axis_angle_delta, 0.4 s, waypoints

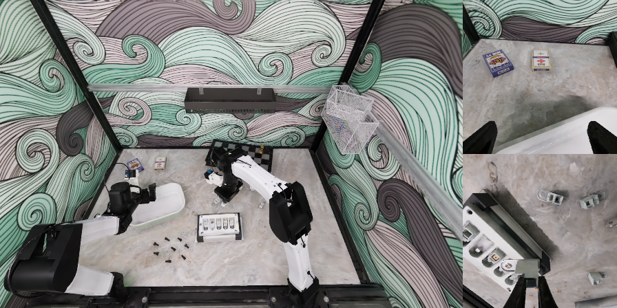R 319 -51 130, -3 13 -99, 79 -61 -10, 13. L 392 309 114, 90 1 -43, 4 -100 5, 91. Camera -123 -65 854, 69 -1 -72, 0 -100 1

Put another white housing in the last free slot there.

right position: -4.0 3.5 1.5; rotation: 0.22 -0.11 0.97 22.9; gripper: 0.0
left position: 0.0 0.0 0.0
